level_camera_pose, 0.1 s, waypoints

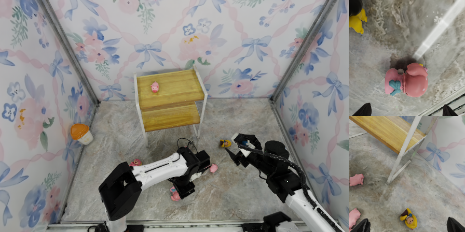R 241 686 382, -48 38 79, 70 -38 60, 79. L 5 830 244, -13 99 -8, 52 0 -85, 75. Camera 907, -1 79 61, 100 2 0
R560671346452538579570462560079 L501708311487599492552500415075

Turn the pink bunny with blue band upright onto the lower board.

R560672346451537579570462561079 L502712311486599491552499415075
